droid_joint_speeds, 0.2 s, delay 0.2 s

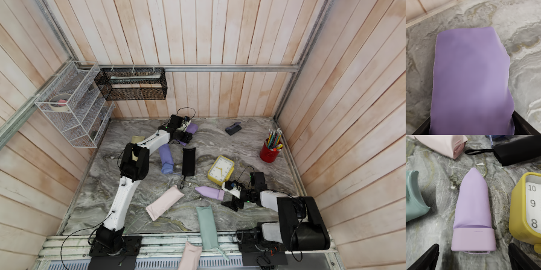R joints 1 76 15 -4 -51 -61, 198 -171 26, 24 78 -57, 96 -29 1, 79. L joints -23 149 125 -26 4 5, 590 38 14, 55 -32 -77, -50 -87 0, 79. Camera -122 -52 880, 64 -2 -77, -2 -100 0

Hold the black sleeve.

[-0.07, -0.13, 0.19, -0.46, -0.02, -0.15, 0.16, 0.00, -0.01, 0.07, -0.18, 0.01, 0.02, 0.16]
